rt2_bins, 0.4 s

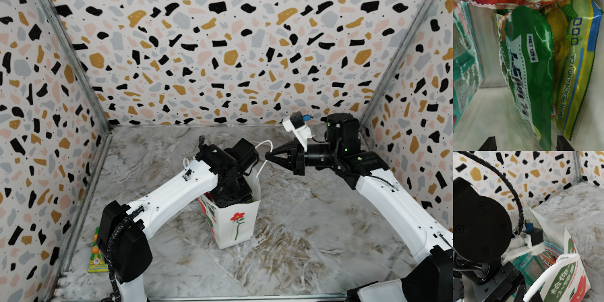R 323 -66 326, 20 95 -25, 87 -29 -39, 5. L 263 21 175, 8 -22 -97, 40 -89 23, 45. Camera -115 58 883, 63 -1 -77, -2 -100 0

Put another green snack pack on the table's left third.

0 128 128 128 128 128 128 251 128 128 117 128 128 128 128
